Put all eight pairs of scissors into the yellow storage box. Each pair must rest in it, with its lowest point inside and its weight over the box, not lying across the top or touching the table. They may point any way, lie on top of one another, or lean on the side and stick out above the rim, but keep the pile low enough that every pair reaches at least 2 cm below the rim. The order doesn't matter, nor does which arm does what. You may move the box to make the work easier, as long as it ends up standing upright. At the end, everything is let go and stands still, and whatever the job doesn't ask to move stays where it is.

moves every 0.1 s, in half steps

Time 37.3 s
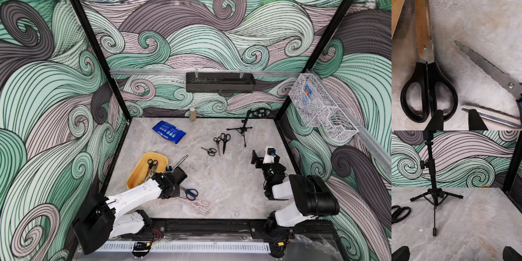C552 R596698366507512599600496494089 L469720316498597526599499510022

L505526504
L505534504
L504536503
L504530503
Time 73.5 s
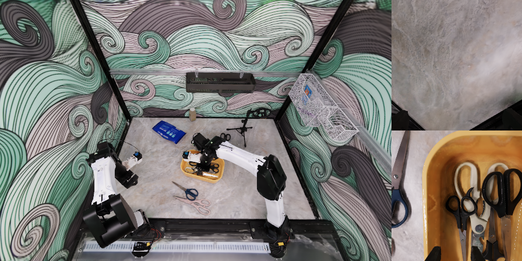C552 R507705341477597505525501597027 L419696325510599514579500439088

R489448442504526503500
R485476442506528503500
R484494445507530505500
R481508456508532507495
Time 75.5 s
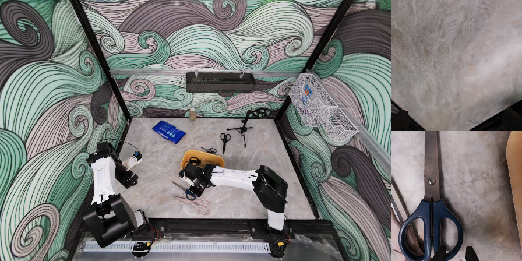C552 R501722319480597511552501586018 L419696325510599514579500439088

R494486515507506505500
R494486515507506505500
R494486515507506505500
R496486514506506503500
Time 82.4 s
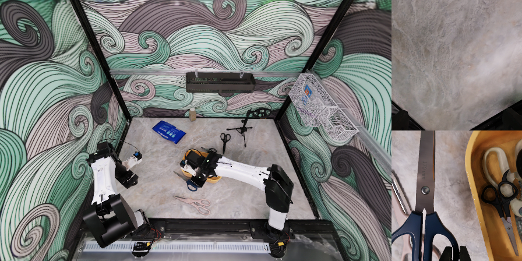C552 R503705327479597514552499585006 L419696325510599514579500439088

R552458549503474501500
R557472551502470499500
R557482551500468500500
R556486549500466500500
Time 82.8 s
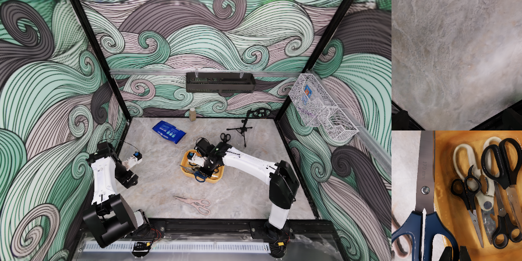C552 R513703337478597512544499590006 L419696325510599514579500439088

R553486548501464502500
R547494545501464502500
R543502542501464502500
R529526532501464502500
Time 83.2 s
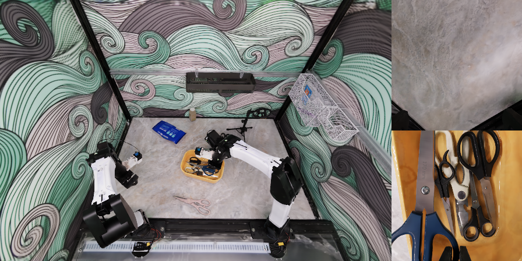C552 R522703345477597510533499594006 L419696325510599514579500439088

R518550524500464500500
R504572512497470499500
R498584501495478498500
R495576498496484500500
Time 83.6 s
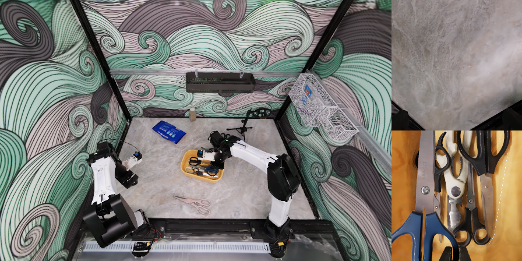C552 R526711348477597506520498598006 L419696325510599514579500439088

R492548502499490503500
R489536506499494503500
R491536505
R494540501
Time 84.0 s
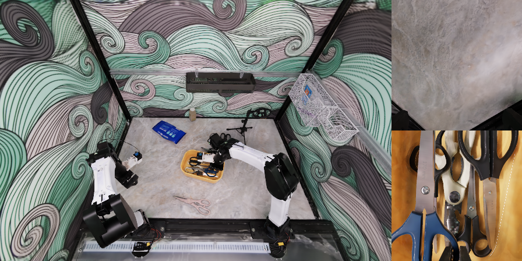C552 R525715349475597507517497599006 L419696325510599514579500439088

R498544496
R498538496
R496534497
R496534497
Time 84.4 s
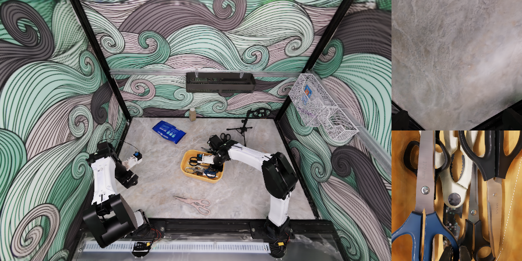C552 R525718349475597507517497599006 L419696325510599514579500439088

R497536495
R499534494
R499526494494500501514
R499522494496500500508
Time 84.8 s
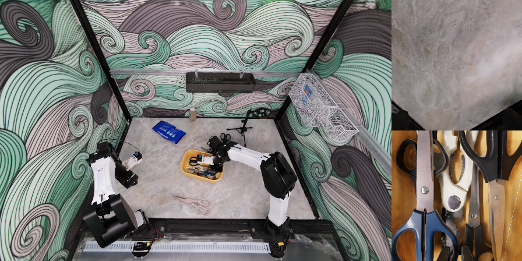C552 R525720349475596508517497599013 L419696325510599514579500439088

R499520494495500498500
R501520493495500498500
R501518493495500498500
R502516495495500498500
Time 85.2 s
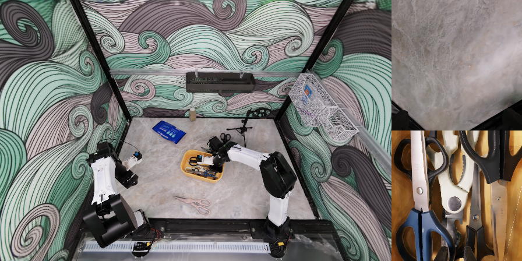C552 R524721349474596507517497599014 L419696325510599514579500439088

R502514495
R502510495
R501504497
hold
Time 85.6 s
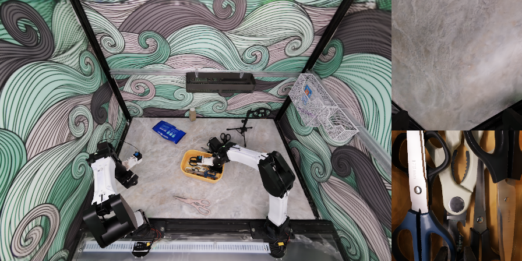C552 R525723348475597505517499599014 L419696325510599514579500439088

hold
hold
R500482500
R500466500
R500430500
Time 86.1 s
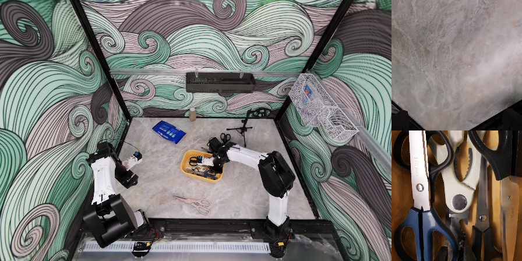C552 R525722348476597504516500599014 L419696325510599514579500439088

R496396502
R494372497504504503500
R496362484504506503500
R491382462501508502507
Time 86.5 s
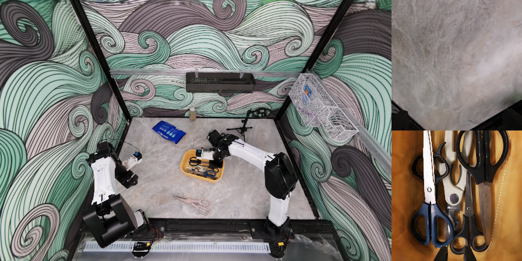C552 R523708349475597506518499598016 L419696325510599514579500439088

R487406446500508500507
R476442426499508498508
R470460423502508499500
R469474426504512500506
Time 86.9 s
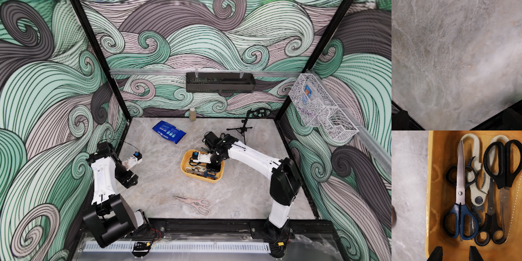C552 R518702338475597503519502598025 L419696325510599514579500439088

R472484427504514500500
R469490435505514502506
R464494442509514504500
R463496445510516506506
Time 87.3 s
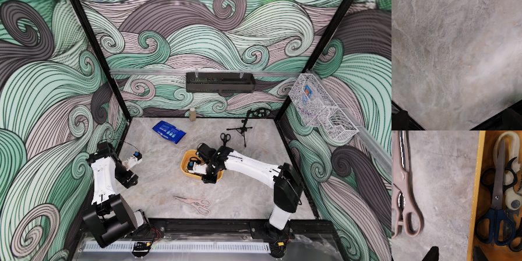C552 R514705325478598502521503598033 L419696325510599514579500439088

R462498446511516508500
R458500448511516508506
R457500450511516508500
R467492472511514508500
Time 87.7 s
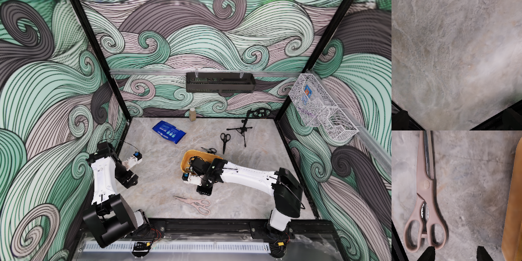C552 R509709315479598503524502597039 L419696325510599514579500439088

R472494477509514509500
R473496480509512509500
R476502477508510507500
R479496482508508507500
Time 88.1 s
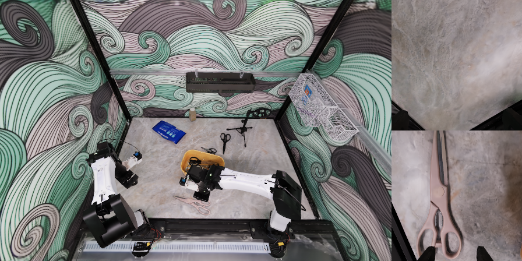C552 R505711308478597504528502596039 L419696325510599514579500439088

R479494486508508507500
R482496492508508507500
R482498492507506505500
R485498492507506505500
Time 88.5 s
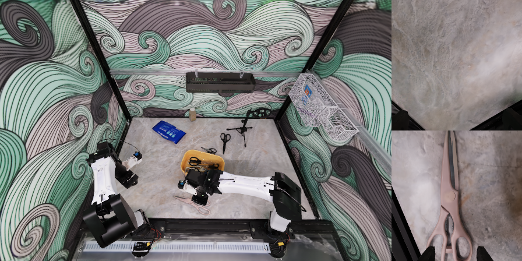C552 R503712305477597505529502596039 L419696325510599514579500439088

R485498494507506505500
R487502493508506502500
R487502493508504502500
R487502493508504502500
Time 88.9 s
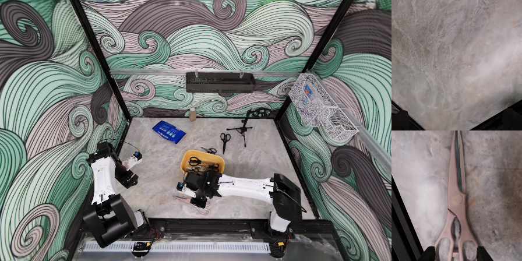C552 R501713303476597506530502595039 L419696325510599514579500439088

R491502500505504502500
R493500504505504502500
R495498507505504502500
R495496507505504502500
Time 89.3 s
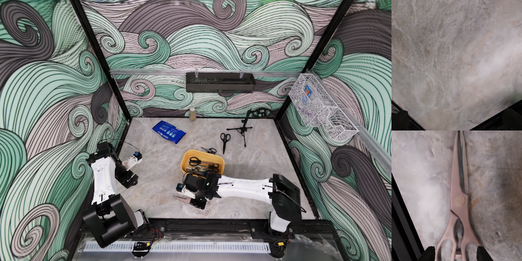C552 R501713303476597506531502595039 L419696325510599514579500439088

R495496507507502501500
R495496507507502501500
R496496505505502502500
R495496503
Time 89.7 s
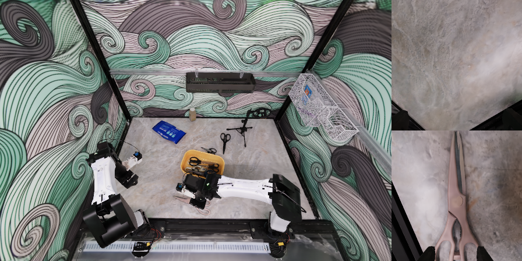C552 R501713303476597508532500595039 L419696325510599514579500439088

R496496502
hold
hold
hold
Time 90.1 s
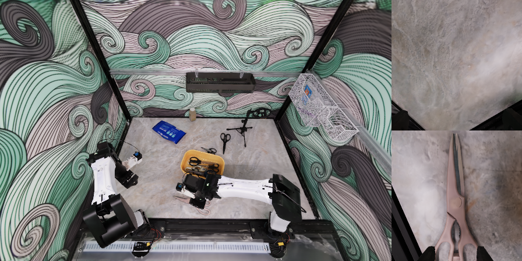C552 R501713303476597509532500595039 L419696325510599514579500439088

hold
R484510504
R468522508502498504500
R462536509
R460540510
R465538512
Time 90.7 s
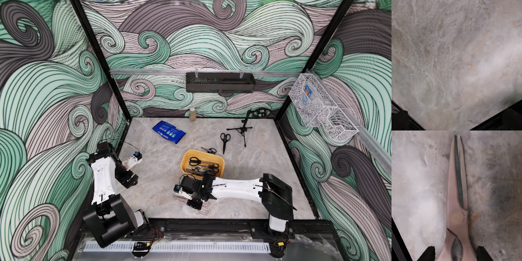C552 R497720304477597508531499595039 L419696325510599514579500439088

R470536512
R479532507
R488530504499500503500
R496528502
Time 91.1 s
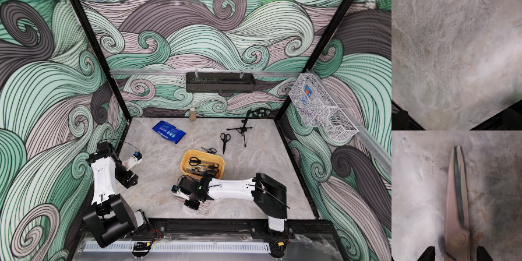C552 R494724305474596509531499595039 L419696325510599514579500439088

R502528499
R506526499
R508524498
R510522497
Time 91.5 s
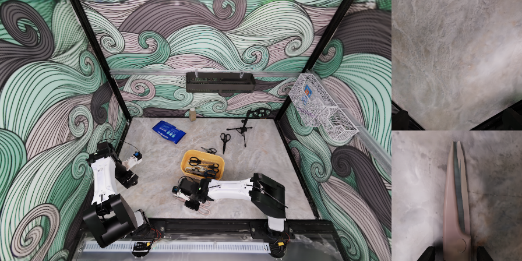C552 R494727305474596509531499595039 L419696325510599514579500439088

R510522497
R510520497
R510518497
R513518495497500495495
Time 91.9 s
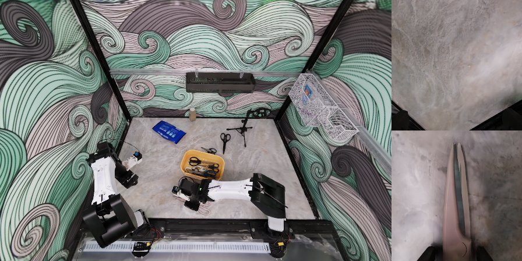C552 R494727305473596510531500595038 L419696325510599514579500439088

R514518497496500493495
R516518496498500492490
R517518498498500492490
R517518498498500492490
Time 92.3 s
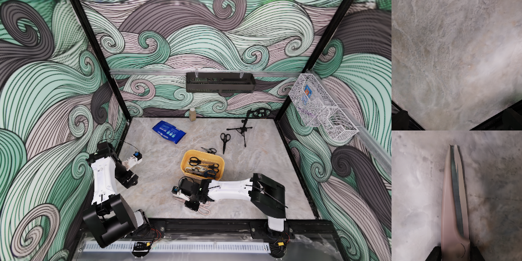C552 R493727305472596509531500595026 L419696325510599514579500439088

R517516498498500492490
R517518498498500492490
R517516498498500492495
R517518498498500492495
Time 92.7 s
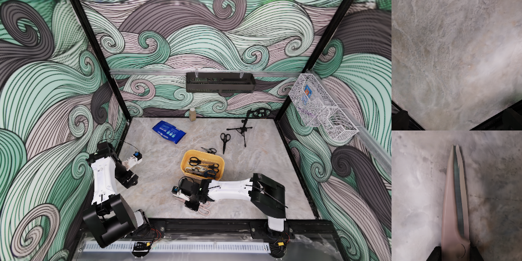C552 R493727305472596509531500595025 L419696325510599514579500439088

R520502496496500488495
R524484494497498486505
R525454496497498486500
R524426498498498488500
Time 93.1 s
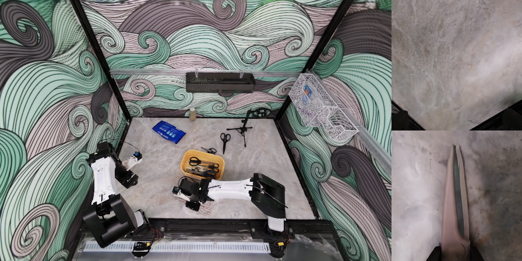C552 R496727304477597508531500595025 L419696325510599514579500439088

R511396512500498496500
R495372525504498507500
R485382526506498515500
R485404522507498517500
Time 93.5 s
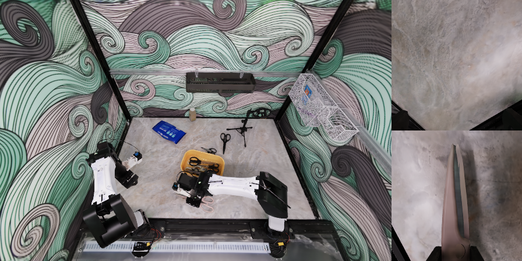C552 R497718306481598507532500595025 L419696325510599514579500439088

R490434510505498513500
R489448506503496510500
R483448507504496512500
R481448508505496513500
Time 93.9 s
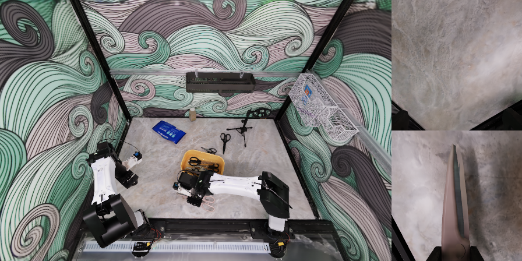C552 R498716306482598506532500595025 L419696325510599514579500439088

R480452509506498515500
R486462508504498512500
R491478505502500508500
R495494503
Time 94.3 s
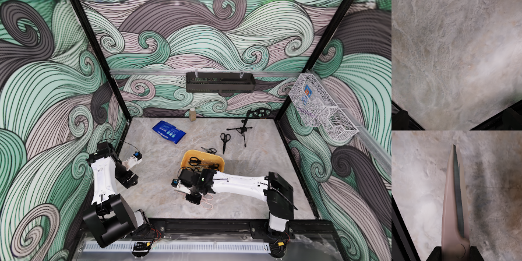C552 R496710307476597509531499595025 L419696325510599514579500439088

R500504500
R500504500
R500504500
R500504500
R500504500
R500504500
R500504500
R502504499
R502504499
